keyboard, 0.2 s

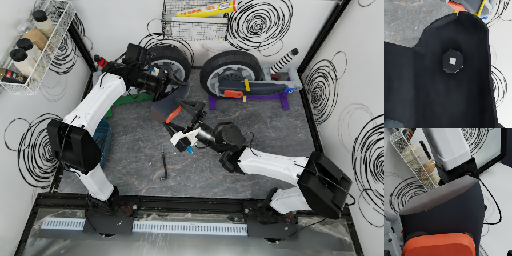R -60 541 357, -84 -32 44, 48 -82 31, 88. L -49 606 490, 87 49 4, 46 -83 32, 64. Camera 886, 0 87 49, 100 0 0

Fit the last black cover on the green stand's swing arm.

R> a4 r3 w2 L> x40
